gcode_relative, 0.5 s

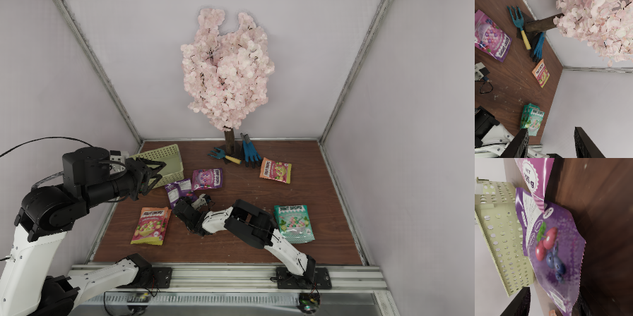R 307 207 34, 74 49 -47, -41 -24 -88, 46. L 209 169 418, 71 -48 -51, 31 -44 85, 43. Camera -125 -71 871, 65 2 -76, 1 -100 -2

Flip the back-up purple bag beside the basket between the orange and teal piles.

T1 G91 G1 X-5.5 Y-3.7 Z1.8 A-0.3 B0.3 C0.0 S23.6
T2 G91 G1 X0.0 Y0.0 Z0.0 A0.0 B0.0 C0.0 S44.0
